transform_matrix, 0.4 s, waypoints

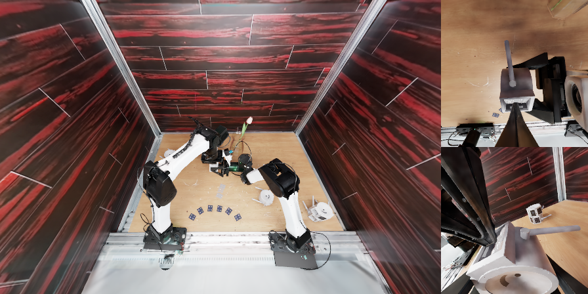R 336 92 126, -2 100 2, 91 2 -41, 72. L 325 90 179, 12 -1 -99, -1 -100 1, 0. Camera -58 26 795, 63 4 -78, 5 -100 -1
right matrix: 0.410 0.912 -0.017 0.336 -0.013 0.024 1.000 0.092 0.912 -0.410 0.022 0.126; gripper: 0.072
left matrix: 0.993 -0.010 0.121 0.325 -0.009 -1.000 -0.008 0.090 0.121 0.007 -0.993 0.179; gripper: 0.000

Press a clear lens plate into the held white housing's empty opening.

right matrix: 0.474 0.880 0.000 0.339 0.015 -0.008 1.000 0.090 0.880 -0.474 -0.017 0.108; gripper: 0.031
left matrix: 0.988 0.007 0.153 0.337 0.006 -1.000 0.006 0.089 0.153 -0.005 -0.988 0.170
